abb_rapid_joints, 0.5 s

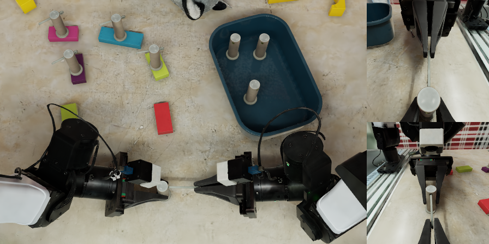R joints 31 107 13 70 -57 -20, 182 -29 62, 1 98 -21, 100 -1 0, 3. L joints -30 96 19 32 53 39, 183 45 35, -2 -90 -43, -100 2 1, 20. Camera -2 0 853, 36 0 -93, 0 -100 0
T_ROB_R: MoveAbsJ [31.1,107.0,13.1,70.4,-56.6,-20.5], vmax, fine, tool0;
T_ROB_R: g_MoveTo 3.3;
T_ROB_L: MoveAbsJ [-29.5,96.0,18.6,32.0,52.7,38.9], vmax, fine, tool0;
T_ROB_L: g_MoveTo 19.8;

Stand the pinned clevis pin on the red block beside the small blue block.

T_ROB_R: MoveAbsJ [31.7,107.5,13.7,70.8,-56.3,-20.0], vmax, fine, tool0;
T_ROB_R: g_MoveTo 0.0;
T_ROB_L: MoveAbsJ [-29.5,96.0,18.6,32.1,52.7,38.9], vmax, fine, tool0;
T_ROB_L: g_MoveTo 0.0;
